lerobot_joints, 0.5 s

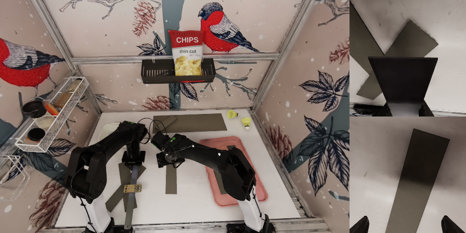R joints 53 122 100 -56 7 36, 305 42 69, 23 9 -97, 25 -97 -3, 79. L joints -18 108 83 -81 2 -19, 264 213 82, -28 7 -96, 2 -100 -8, 27. Camera -62 18 811, 68 -1 -73, -2 -100 -1
{"right_j1.pos": 52.6, "right_j2.pos": 121.5, "right_j3.pos": 100.1, "right_j4.pos": -55.6, "right_j5.pos": 7.5, "right_j6.pos": 35.9, "right_grip.pos": 89, "left_j1.pos": -17.9, "left_j2.pos": 108.1, "left_j3.pos": 82.5, "left_j4.pos": -81.0, "left_j5.pos": 2.0, "left_j6.pos": -19.1, "left_grip.pos": 30}

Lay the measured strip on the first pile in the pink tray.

{"right_j1.pos": 51.8, "right_j2.pos": 129.2, "right_j3.pos": 103.3, "right_j4.pos": -55.9, "right_j5.pos": 11.9, "right_j6.pos": 49.6, "right_grip.pos": 90, "left_j1.pos": -18.1, "left_j2.pos": 106.2, "left_j3.pos": 81.1, "left_j4.pos": -80.8, "left_j5.pos": 0.7, "left_j6.pos": -19.2, "left_grip.pos": 15}
